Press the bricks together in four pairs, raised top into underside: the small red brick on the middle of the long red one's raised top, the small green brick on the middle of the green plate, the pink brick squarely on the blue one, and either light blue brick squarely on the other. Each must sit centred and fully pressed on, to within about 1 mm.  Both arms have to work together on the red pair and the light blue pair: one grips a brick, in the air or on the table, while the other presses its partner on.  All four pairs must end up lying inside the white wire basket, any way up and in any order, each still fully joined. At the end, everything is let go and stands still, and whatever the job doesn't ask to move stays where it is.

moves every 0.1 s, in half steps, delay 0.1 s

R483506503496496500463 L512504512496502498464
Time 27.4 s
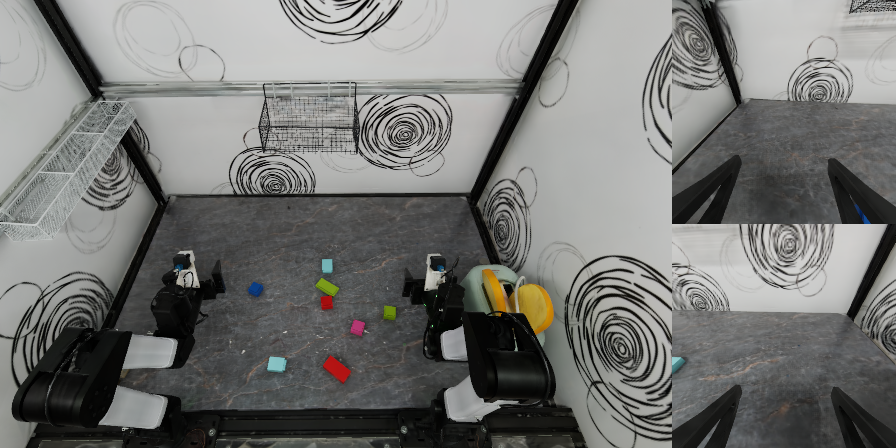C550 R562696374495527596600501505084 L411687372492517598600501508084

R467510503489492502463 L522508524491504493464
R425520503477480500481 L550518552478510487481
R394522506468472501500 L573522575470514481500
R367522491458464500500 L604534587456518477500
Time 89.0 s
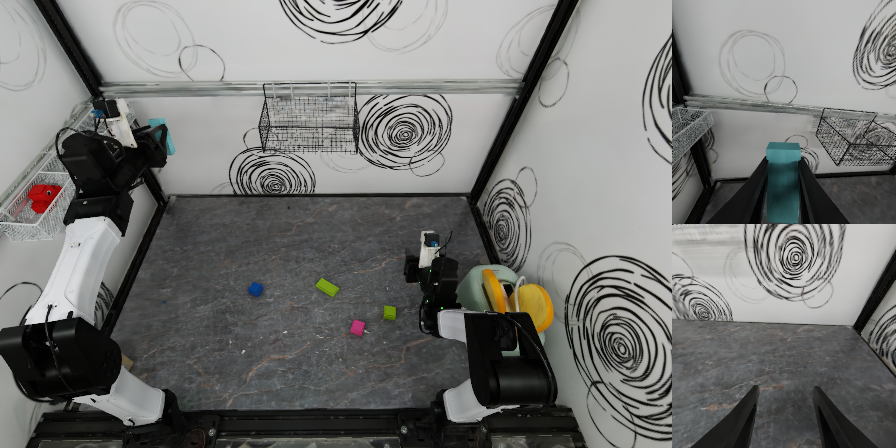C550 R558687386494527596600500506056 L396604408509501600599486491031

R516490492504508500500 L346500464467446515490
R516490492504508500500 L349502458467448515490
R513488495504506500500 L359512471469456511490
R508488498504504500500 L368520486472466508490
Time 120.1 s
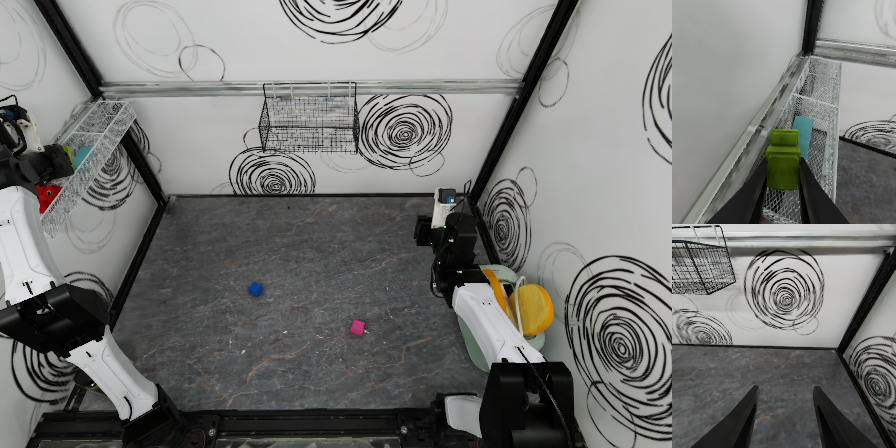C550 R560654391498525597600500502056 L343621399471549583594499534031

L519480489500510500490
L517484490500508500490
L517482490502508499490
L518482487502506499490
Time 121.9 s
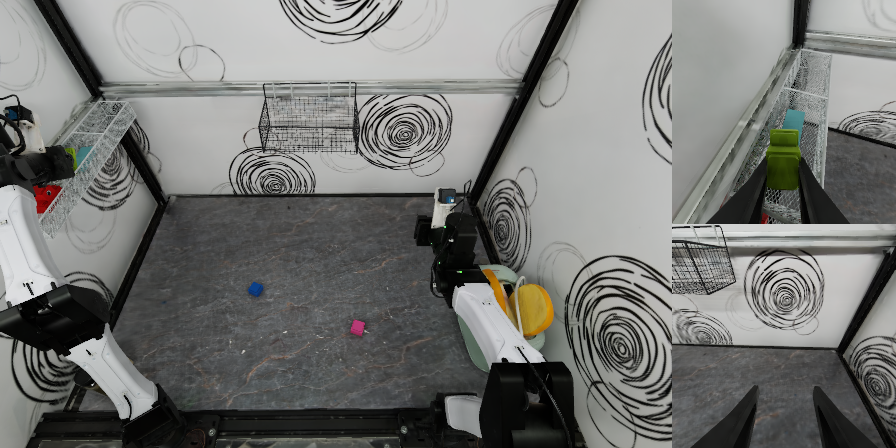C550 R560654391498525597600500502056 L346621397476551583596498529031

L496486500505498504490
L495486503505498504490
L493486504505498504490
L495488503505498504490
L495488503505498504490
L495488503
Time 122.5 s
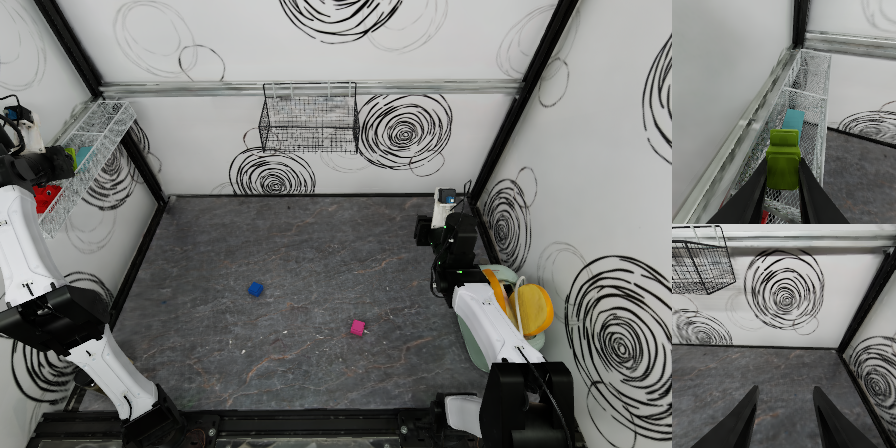C550 R560654391498525597600500502056 L346620397476550583596498529031

L497492502
L498496501
hold
hold
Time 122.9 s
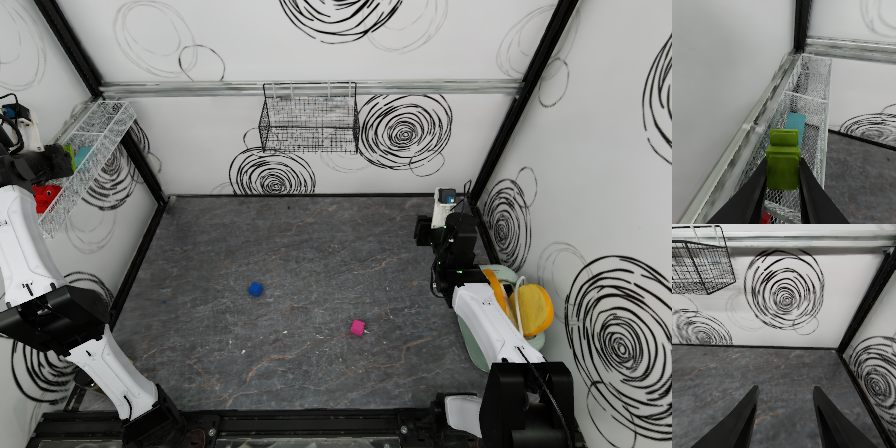C550 R560654391498525597600500502056 L346619398475549583596499529031

hold
hold
L500500500499500498514
L502500499499500498513
L502500499500500500512
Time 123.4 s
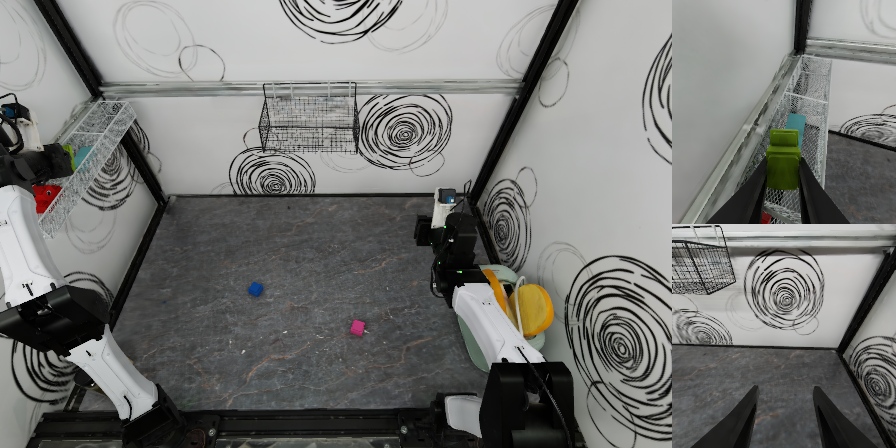C550 R560654391498525597600500502056 L346618397475548584596499530043

L500506500
L500508500
L500506500
L500506500
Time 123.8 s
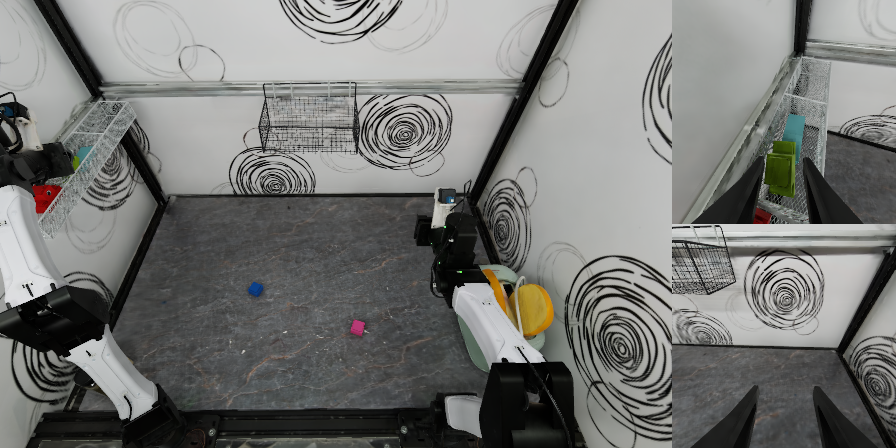C550 R560654391498525597600500502056 L346618397475548584596499530043

L500506500
L500504500
hold
hold
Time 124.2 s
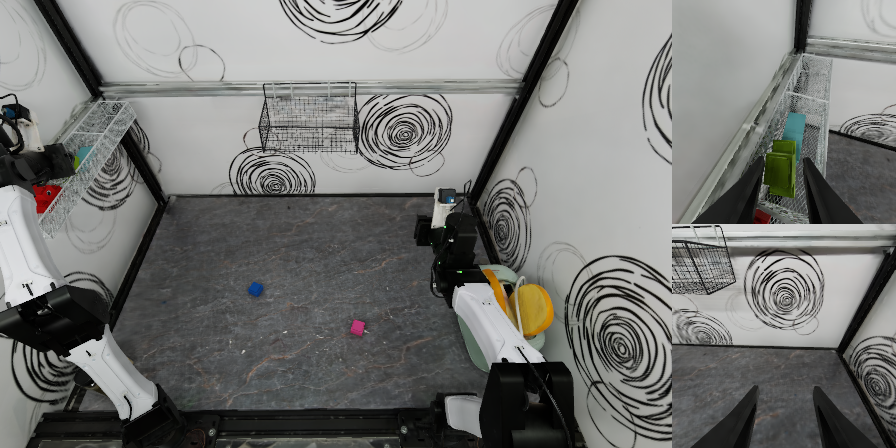C550 R560654391498525597600500502056 L346619397475549583596499530043

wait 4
L502488499503500501500
L501478497507500503500
L504456495515500505500
L507434491520500507500
L525426483523500507500
L540428478525500506500
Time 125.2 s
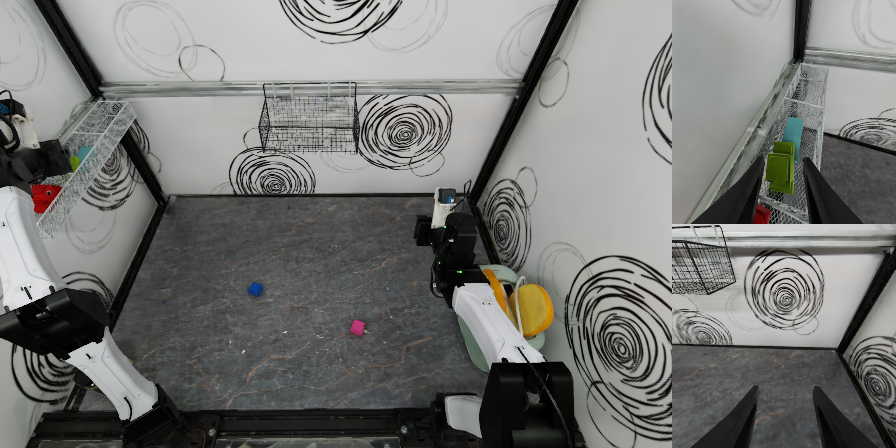C550 R560654391498525597600500502056 L347611395473542587595499530043

L572450468518502503500
L596464466514502503500
L616490484505508504513
L618508499499512505513
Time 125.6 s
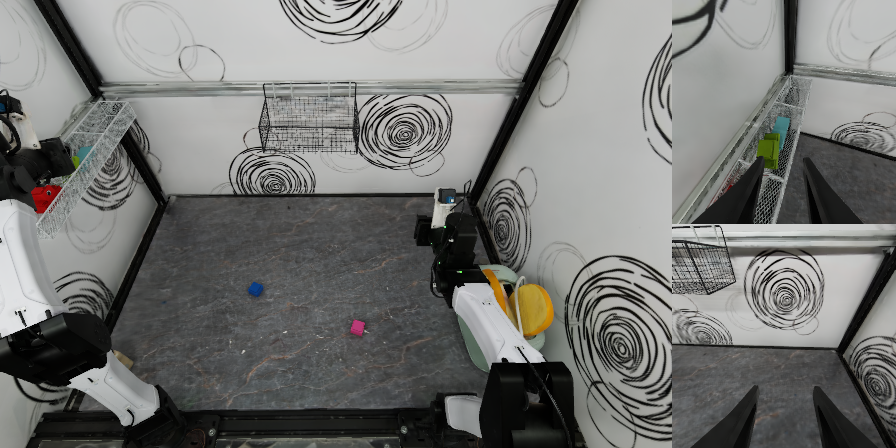C550 R560654391498525597600500502056 L364606388476537590596500526052

L612540531490520506507
L607572555481528507500
L608592571475534508500
L613602575469540511500
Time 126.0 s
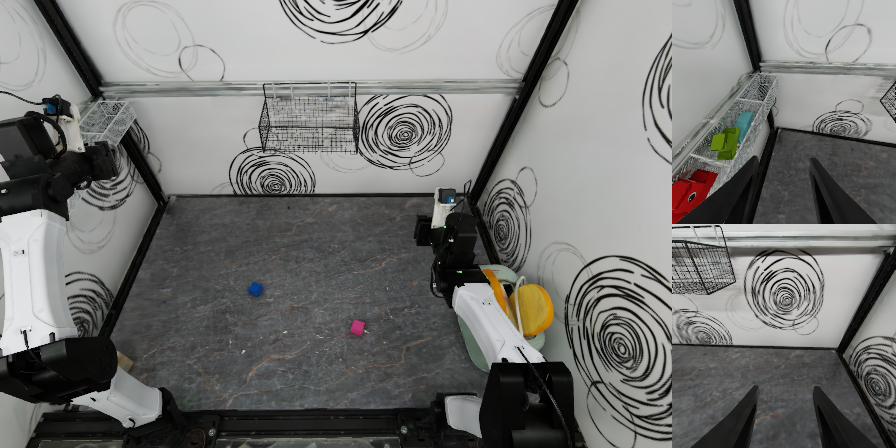C550 R560654391498525597600500502056 L382610392487540591599503513055

L619612573469544514500
L626622567467546515500
L631622552465546516500
L638620543468548517500
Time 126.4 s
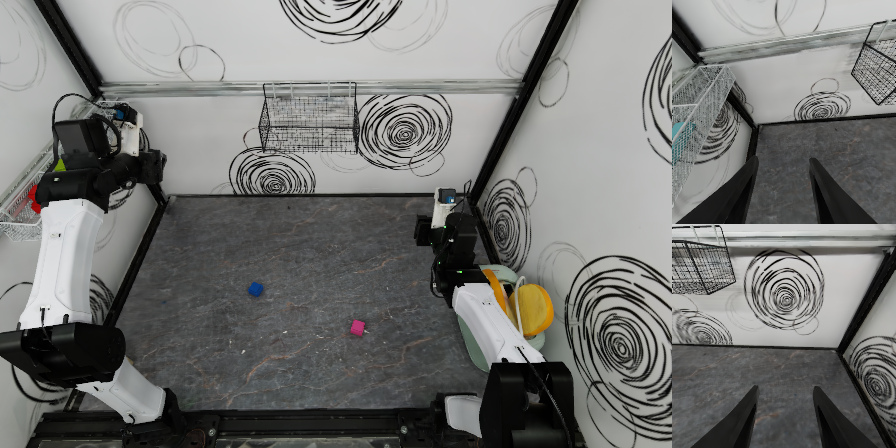C550 R560654391498525597600500502056 L401623401503550586599510490055

L642622531468550517500
L644624523468552517500
L646624510468552517500
L648626502468554517500
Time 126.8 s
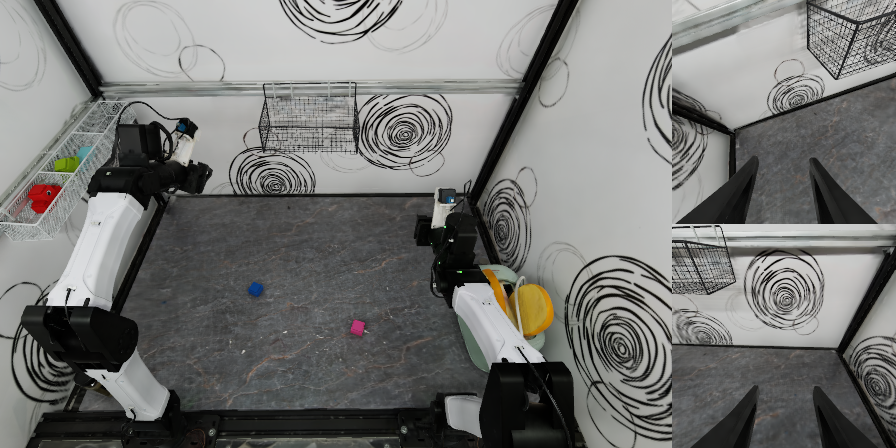C550 R560654391498525597600500502056 L426637405521562576591517462055

L650626489469554519500
L649626480469554519500
L646628468469556519500
L644628460469556519500
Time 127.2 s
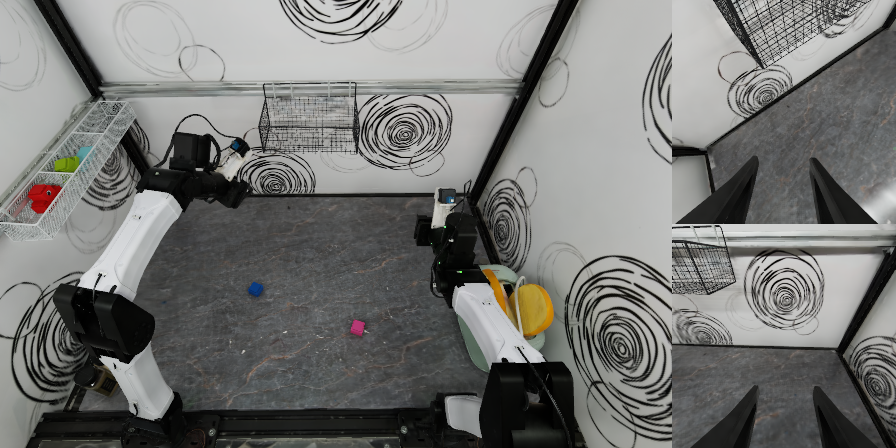C550 R560654391498525597600500502056 L447648403532570564578519440055

L641628448470556520500
L639628440470556520500
L636628428472556519500
L629628420473556521500
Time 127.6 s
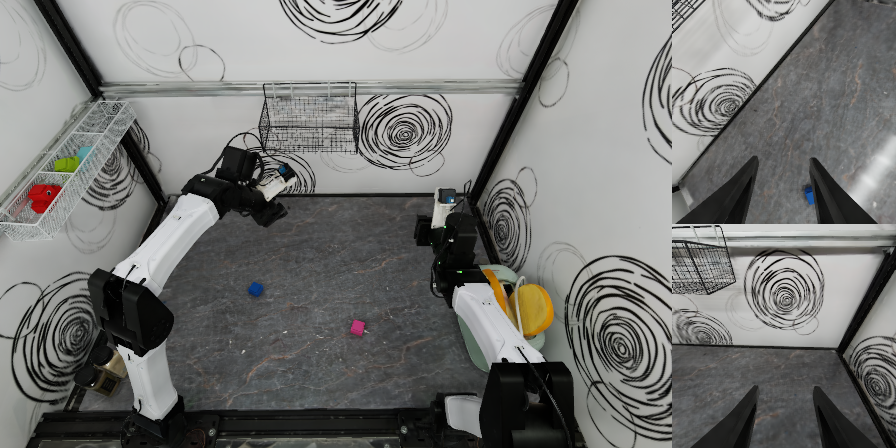C550 R560654391498525597600500502056 L469661395541578548557519420055

L623626410473556521500
L620624405473558521500
L613624393473558521500
L608624384472558524500
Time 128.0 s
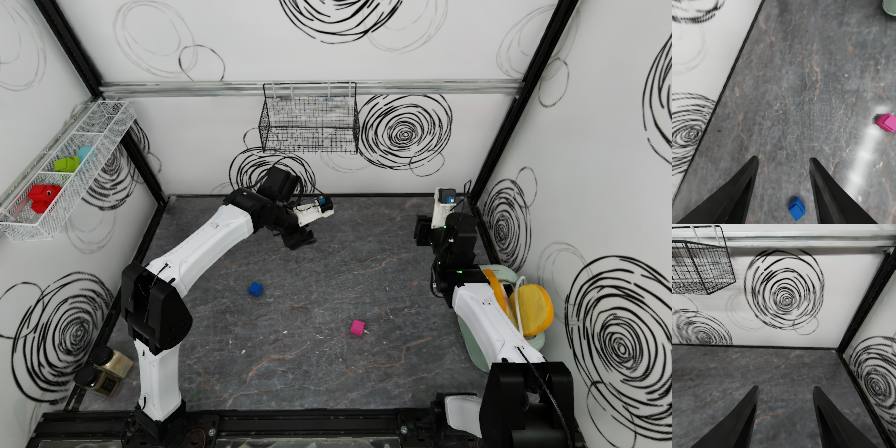C550 R560654391498525597600500502056 L488674383544584531531517407055

L598622376472558524500
L592622370472560524500
L581618363474560523500
L573616358474560523500
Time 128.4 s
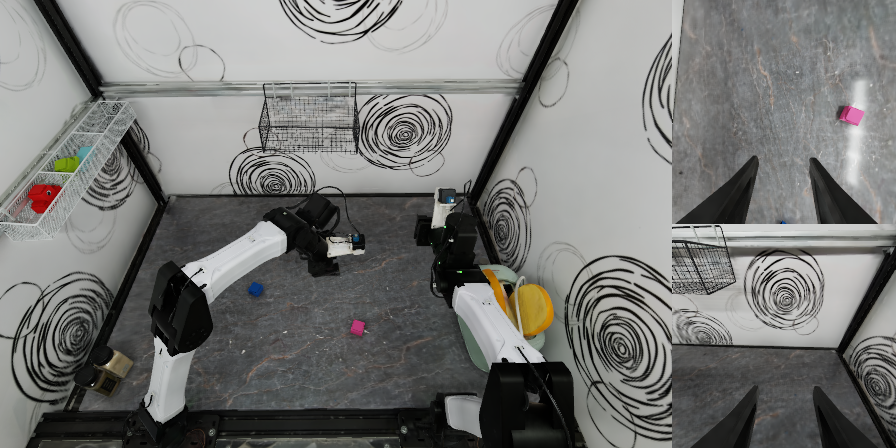C550 R560654391498525597600500502056 L507688363542590510498512401055

L559616362476554522500
L549618368477550523500
L527614393477540521500
L516608418480530517500
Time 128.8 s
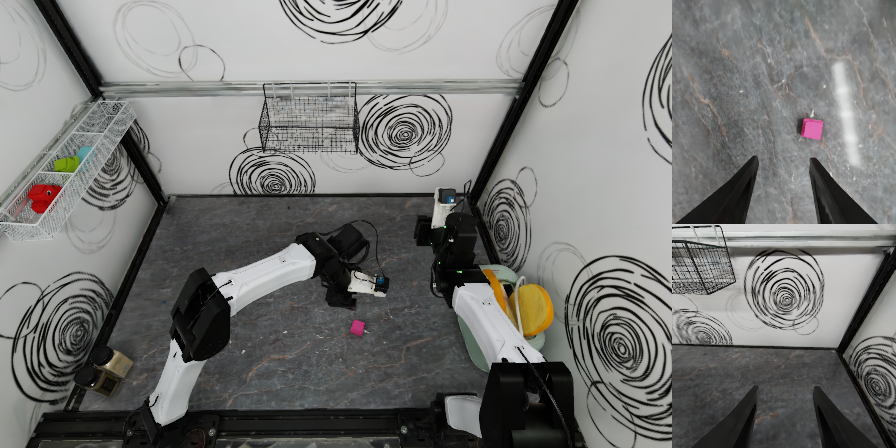C550 R560654391498525597600500502056 L516699348536593498476507403055

L503590447482520513500
L498574469486512511500
L497556476488508507500
L495548475488506507500
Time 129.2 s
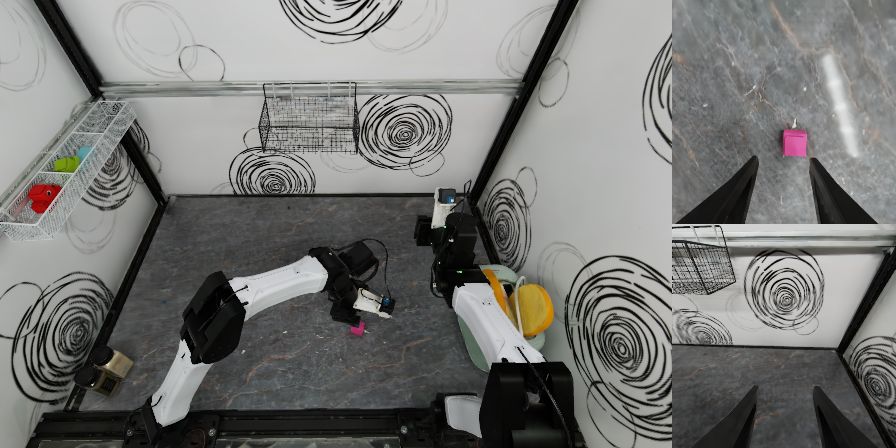C550 R560654391498525597600500502056 L517705344534594494470505405055

L493546474486506508500
L492540475486504508500
L493538474486504508500
L493538474486504508500
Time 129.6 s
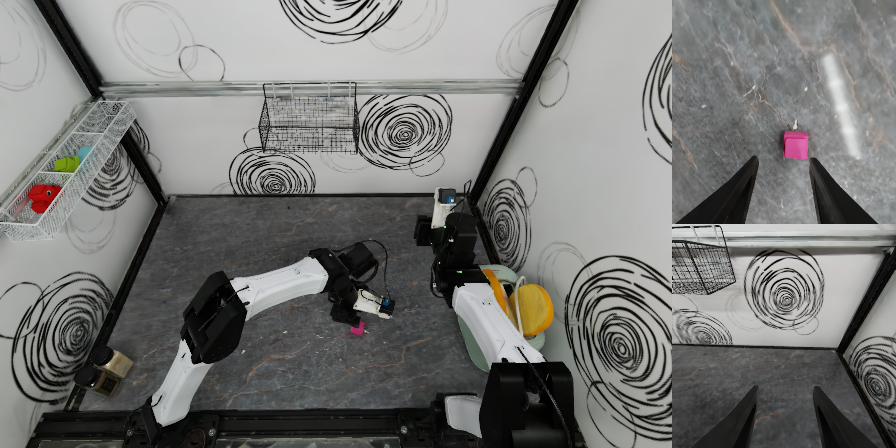C550 R560654391498525597600500502056 L517706344534594494470504405055

L491538477486504508500
L490530480491504508500
L492516486494502506500
L495502491
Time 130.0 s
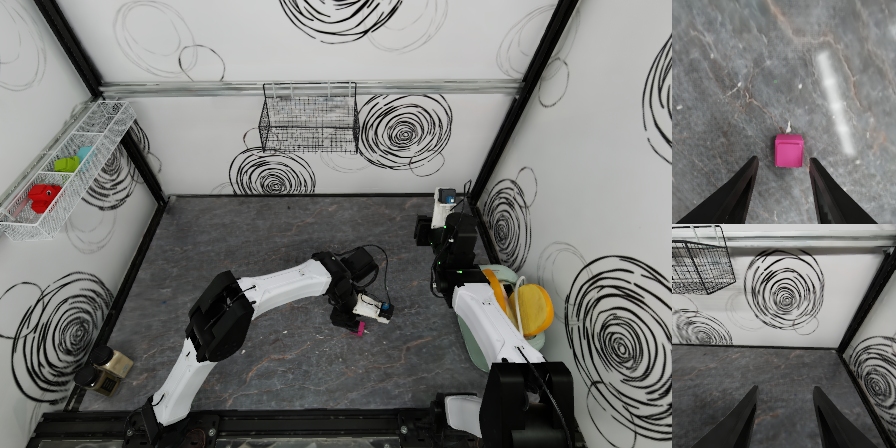C550 R560654391498525597600500502056 L516711342530595489469498405055

L500496496
L501496497
L502496499
L501496502
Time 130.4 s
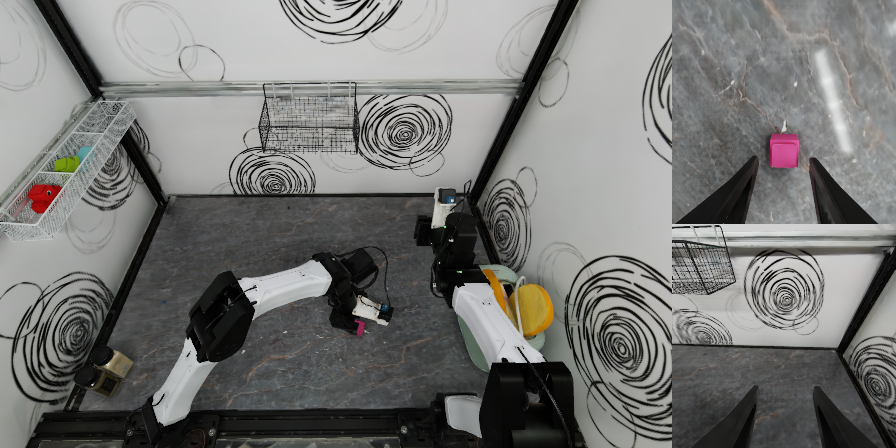C550 R560654391498525597600500502056 L515711341530595488468498405055

L501496502
L501496502
L501496502
L501496502
L501496502
L501496502
L505502501
L509508499
L511520498500498500500
L512534500
L508536502
L504538502
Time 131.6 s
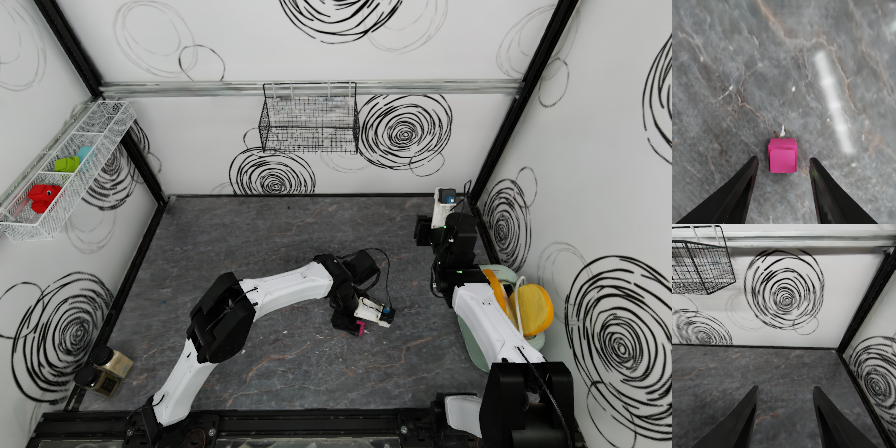C550 R560654391498525597600500502056 L517713340530595488467498405055

L502530503
L505520504
L503518505
L502518503
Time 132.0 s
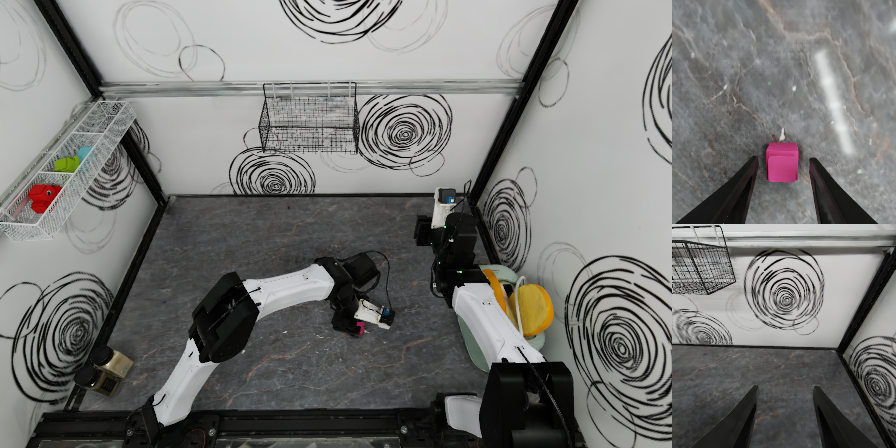C550 R560654391498525597600500502056 L517714340530595488468498405055

L502518503
L501518502
L501516502
L498510501
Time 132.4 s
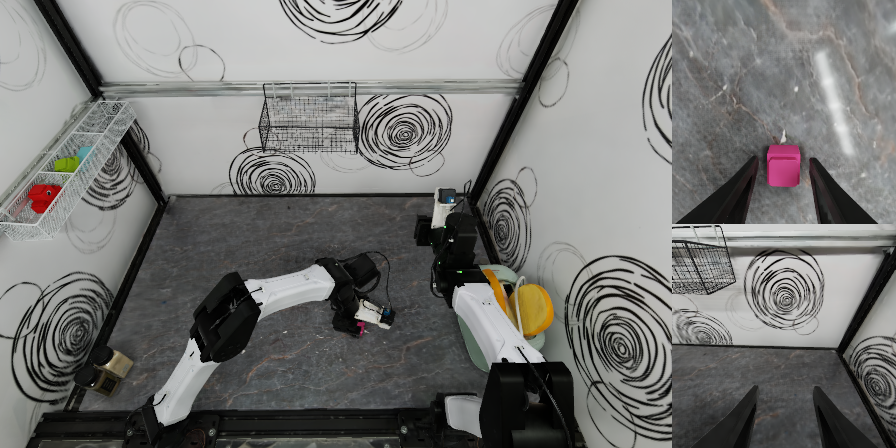C550 R560654391498525597600500502056 L517716340530595488469498405055

hold
hold
hold
hold
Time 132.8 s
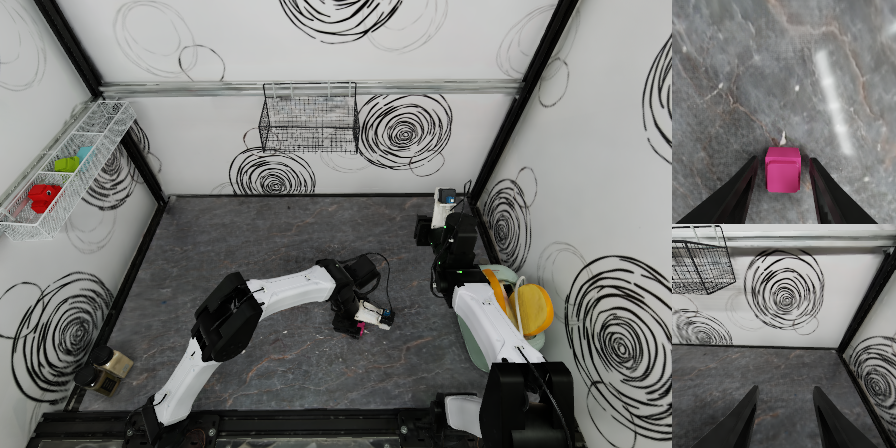C550 R560654391498525597600500502056 L517717340530595488469497405055

L500498500502498499460
L500498500502500499460
L500496500502500499464
L500496500502500499470
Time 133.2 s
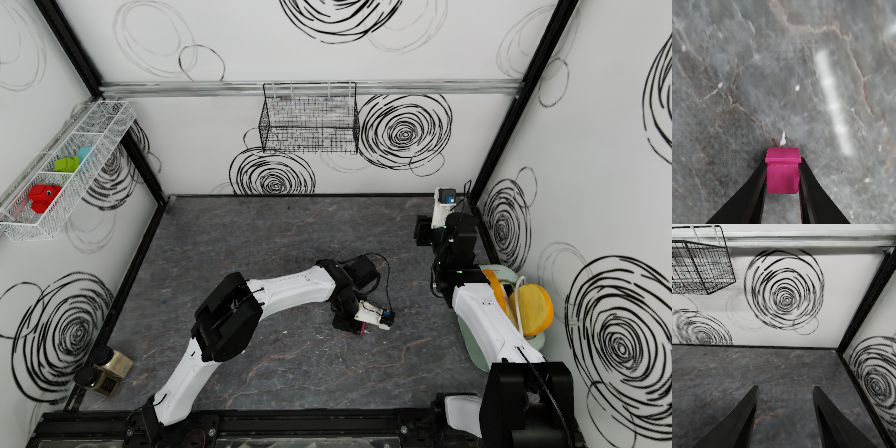C550 R560654391498525597600500502056 L517717340530595488469497405031

L501496502502500499470
L500496500502500499470
hold
L501496502
L500486500
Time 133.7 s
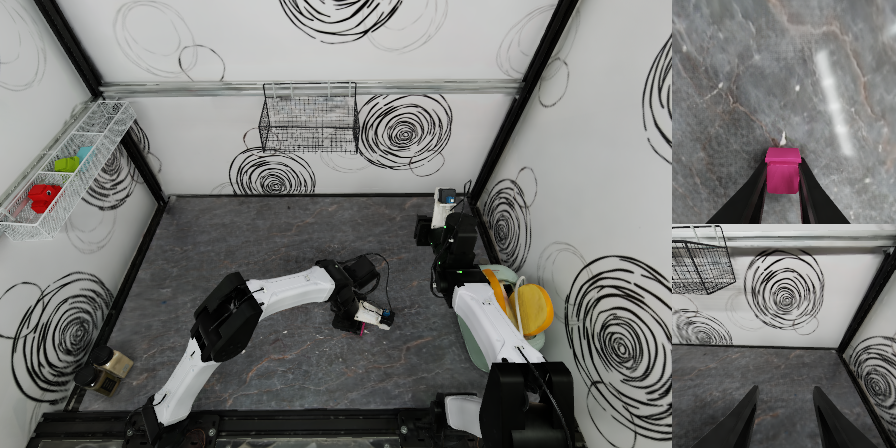C550 R560654391498525597600500502056 L517717340530595488469498405031

L501478502
L494456506500496500490
L488436512500492500490
L465422535501476502490
L446412558502462499490
L414418586503440498490
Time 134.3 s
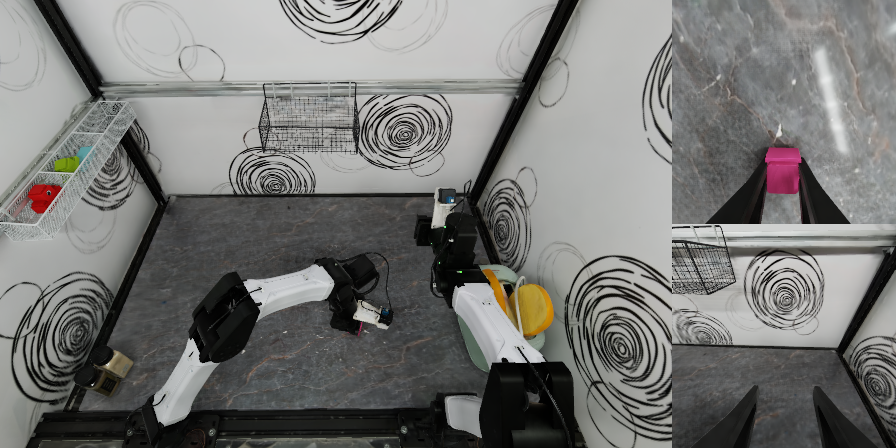C550 R560654391498525597600500502056 L512711343529595491479497402031

L384438602504424500490
L361462599501414502490
L361474595501410502490
L362476585504408500490
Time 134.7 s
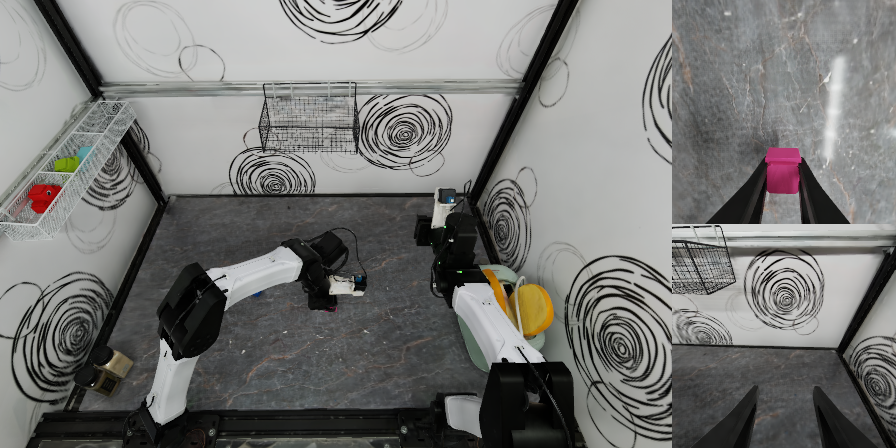C550 R560654391498525597600500502056 L492707355527596500516496401031

L362472581508406498490
L356472568510406494490
L354472564512404493490
L354478553512406493490
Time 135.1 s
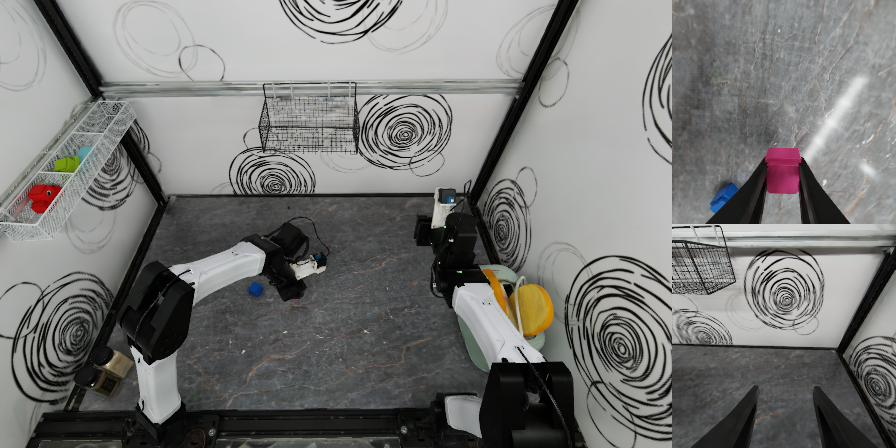C550 R560654391498525597600500502056 L468707363522597513559497420031

L360482547513410495490
L384488537513424495490
L405492532513438495490
L440494529513460495490
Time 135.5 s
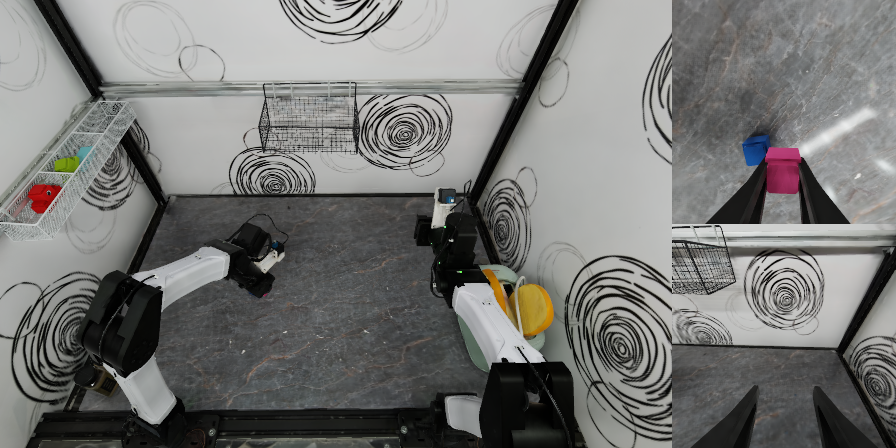C550 R560654391498525597600500502056 L446709366514596523588499452031

L464496529511476496490
L481490527511488496490
L489486525510494497490
L491486520508496498490
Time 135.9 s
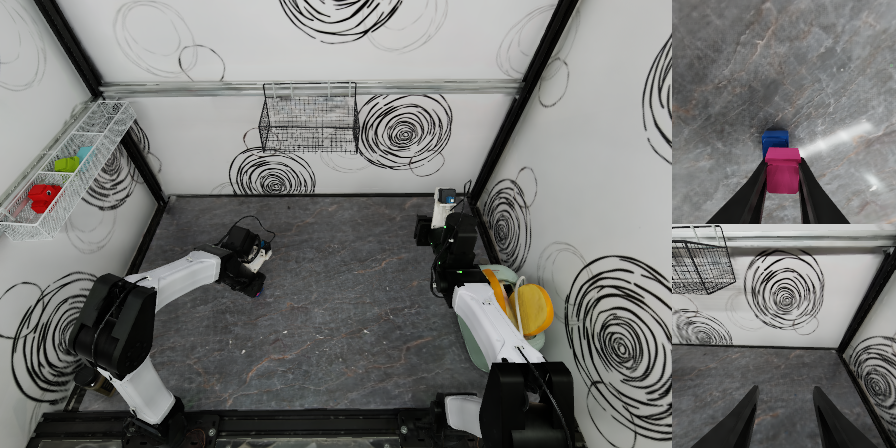C550 R560654391498525597600500502056 L444710367514596526590499457031

L492486519506496499490
L493486516506496499490
L493486516506496499490
L492486514506496499490
L494486513
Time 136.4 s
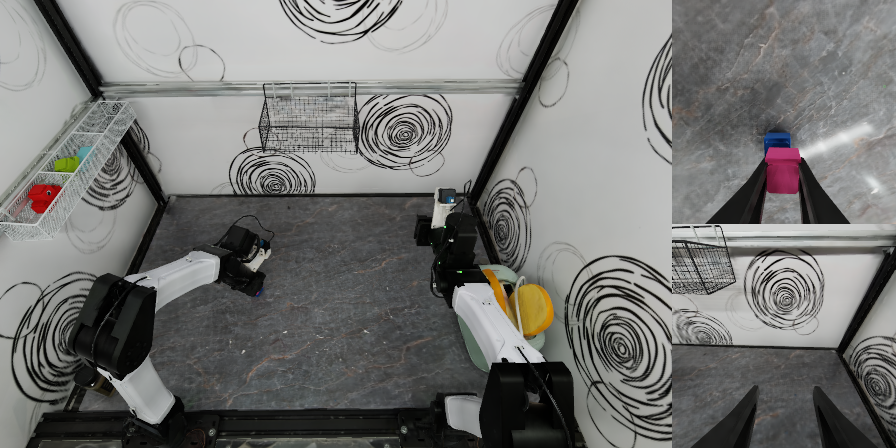C550 R560654391498525597600500502056 L444709368514595527591499458031

L496488512
L498488508
L501488506
L501490506
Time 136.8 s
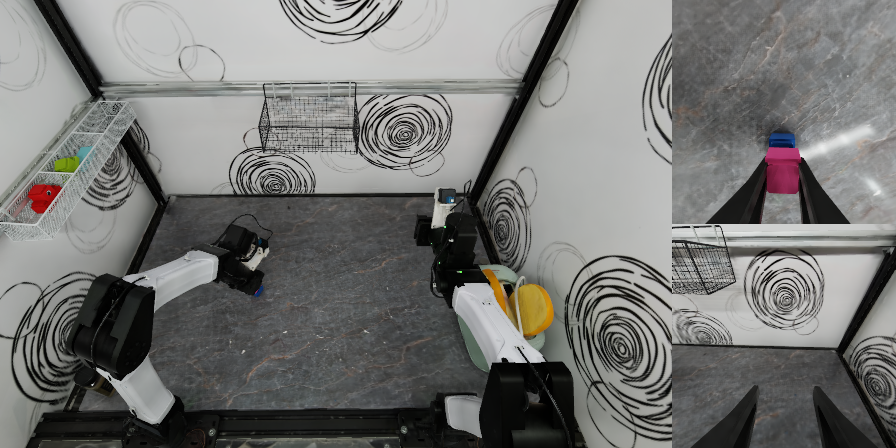C550 R560654391498525597600500502056 L443709368514595528591499459031

L501494506
L502496503
L502496503
L502498503
hold
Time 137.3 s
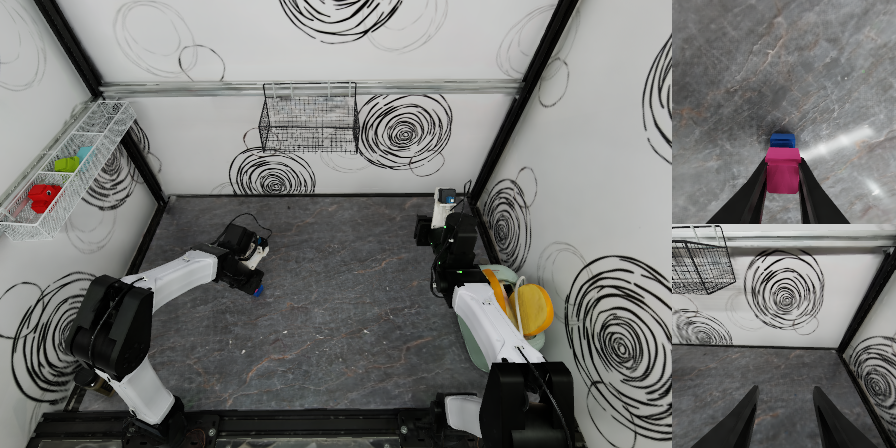C550 R560654391498525597600500502056 L443708369514595529591499459031

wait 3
L499506503
L499510503
L499514503
L498518501497498499490
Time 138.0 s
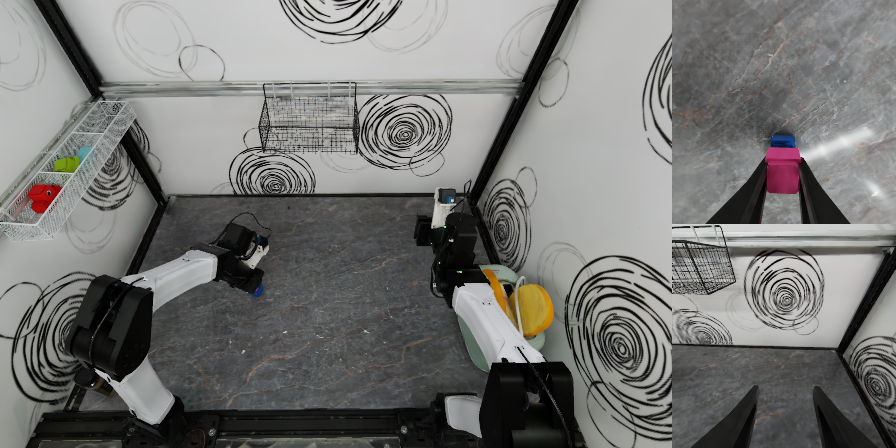C550 R560654391498525597600500502056 L443708370514594530591499459031

L496520498
L497522495
L496524493
L498524492
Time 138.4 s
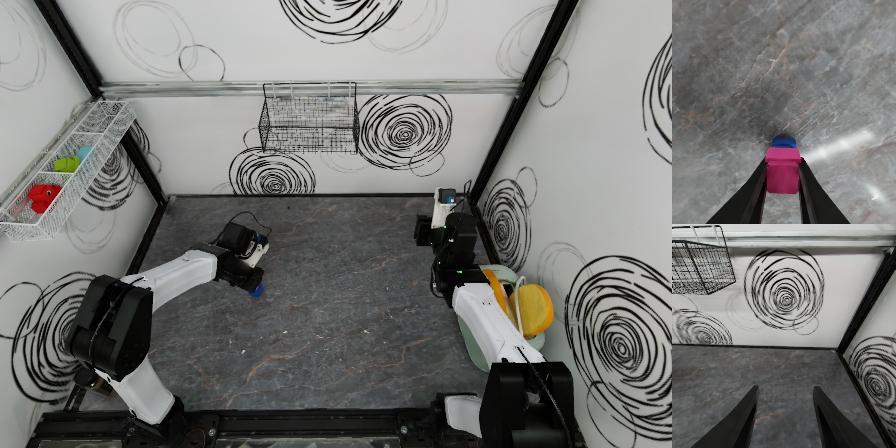C550 R560654391498525597600500502056 L443707371515594532591499460031

L497524490494500501490
L497524490494500501490
L497526490494500501490
L496524489492500502490
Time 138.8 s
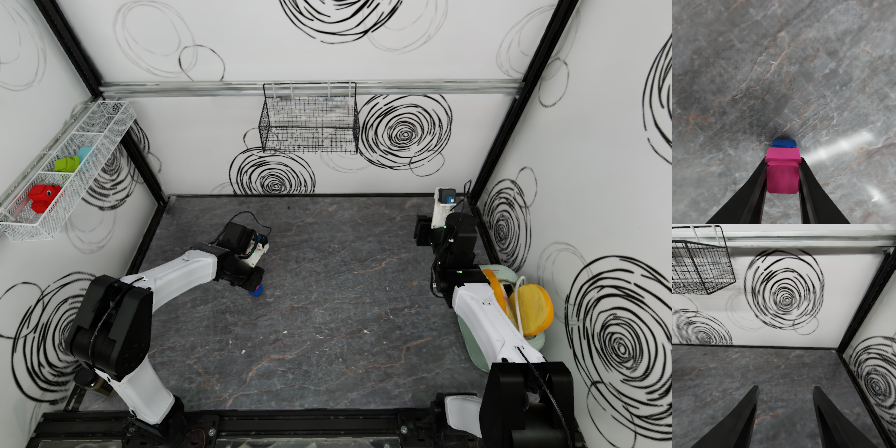C550 R560654391498525597600500502056 L443707371515594532592499460031

L496522489492500502490
L496516489
L497508490
L499504494
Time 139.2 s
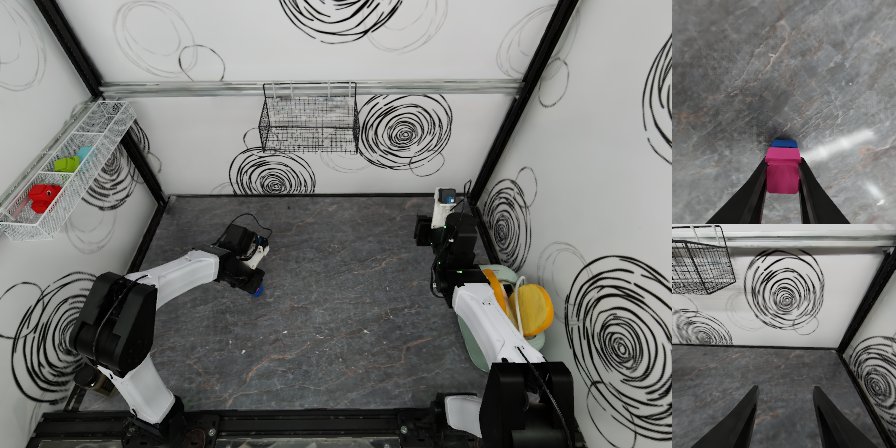C550 R560654391498525597600500502056 L443710370514595529592499460031

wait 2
L500502496
L500504496
L500504496
L500502496
hold
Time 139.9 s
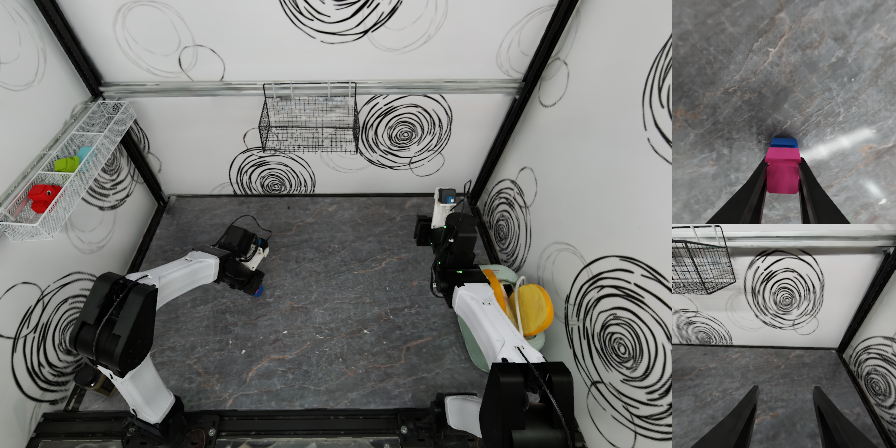C550 R560654391498525597600500502056 L443711369513595529592499460031

hold
hold
L502500499
L503500501
hold
hold
hold
hold
L502500503
L503498505
L503498505
L503498505
L502500503
L502500503
L502500503
L500498504
L500498504
L502498503
L502498503
L502498503
hold
hold
hold
hold
hold
L501498502
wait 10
L501500497
L500500496
hold
hold
hold
L498500497
L498502497
L498502497
hold
hold
hold
hold
hold
hold
hold
L501502497
L501504497
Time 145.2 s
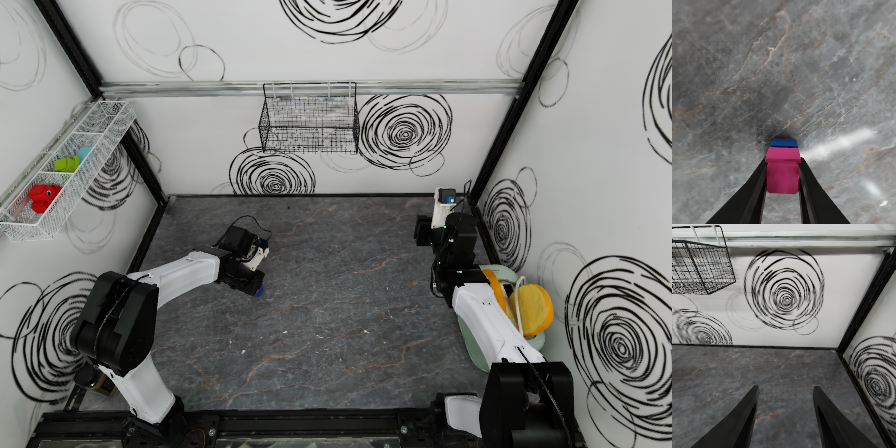C550 R560654391498525597600500502056 L443711370514595529592499460031

L498506497
L497510495
L498514492
L497518488497500502490
